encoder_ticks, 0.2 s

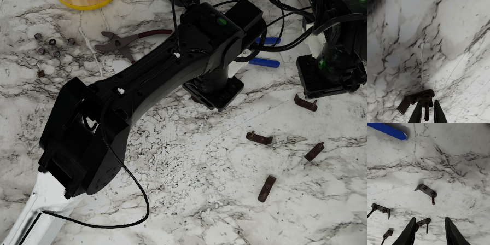R joints 13 110 86 -66 0 2, 349 -221 79, 0 0 -100, 19 -98 0, 37. L joints -42 143 126 -74 1 -1, 354 -26 25, -1 -2 -100, -67 -75 2, 15. Camera -1 9 858, 35 2 -94, 1 -100 -1
2194,3299,3027,1302,2043,2074,37,1566,3674,3487,1211,2062,2040,15

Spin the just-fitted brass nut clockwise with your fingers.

2194,3299,3027,1302,2043,2074,38,1565,3677,3488,1210,2058,2042,14
